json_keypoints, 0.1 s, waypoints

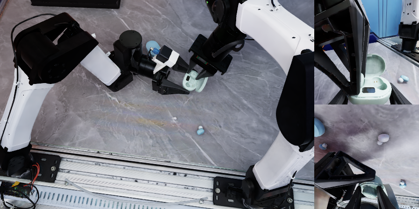R 282 -125 106, -11 35 -93, -39 -88 -28, 23. L 270 -112 78, -26 -97 -1, -96 26 -8, 58. Camera -99 -70 701, 42 5 -91, 13 -99 0
{"right": {"points": [295.5, -166.3, 217.4, 290.7, -105.6, 111.7, 273.9, -143.8, 99.5]}, "left": {"points": [301.2, 4.4, 78.8, 232.6, -101.4, 74.2, 308.1, -121.6, 80.8]}}

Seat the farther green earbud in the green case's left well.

{"right": {"points": [295.2, -165.3, 217.2, 290.0, -105.5, 110.9, 272.7, -144.9, 99.0]}, "left": {"points": [301.4, 5.9, 79.6, 240.4, -102.6, 75.5, 304.3, -118.6, 81.2]}}
